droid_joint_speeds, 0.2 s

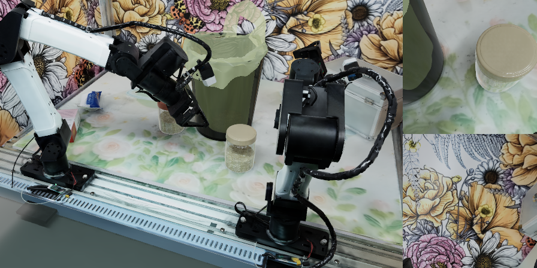R joints 8 62 19 55 18 60, 347 -310 287, 96 -19 22, 11 -47 -88, 95. L joints -64 79 55 -22 -10 -6, 191 -33 162, 45 -55 -70, -80 -60 -5, 95. Camera -580 -327 668, 77 29 -57, 35 -94 0

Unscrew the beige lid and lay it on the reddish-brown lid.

[0.03, -0.10, 0.00, 0.04, 0.02, 0.19, 0.00, 0.02, 0.35, 0.26, 0.01, 0.19, 0.11, 0.00]
